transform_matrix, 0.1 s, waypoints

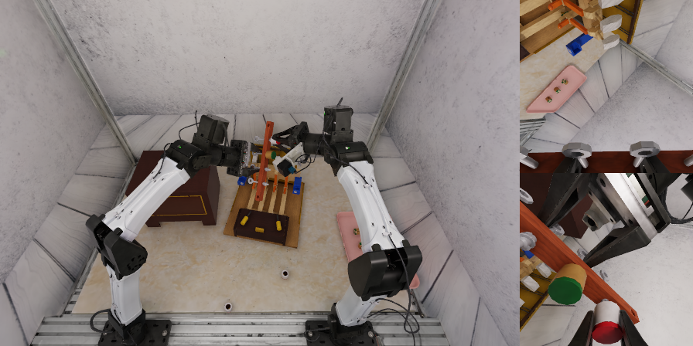R 417 -120 415, 50 81 -31, 5 32 94, 24. L 396 -63 352, 37 -77 -52, 69 -14 71, 48. Camera -129 -73 881, 67 1 -74, 0 -100 -1
right matrix: -0.866 0.050 0.498 0.417 0.485 0.325 0.812 -0.120 -0.121 0.944 -0.306 0.415; gripper: 0.024
left matrix: 0.621 0.693 0.367 0.396 0.618 -0.144 -0.773 -0.063 -0.483 0.707 -0.517 0.352; gripper: 0.048

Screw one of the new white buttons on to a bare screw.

right matrix: -0.868 0.105 0.486 0.418 0.494 0.302 0.815 -0.116 -0.061 0.947 -0.314 0.409; gripper: 0.019
left matrix: 0.630 0.691 0.354 0.393 0.605 -0.151 -0.782 -0.065 -0.487 0.707 -0.513 0.353; gripper: 0.005
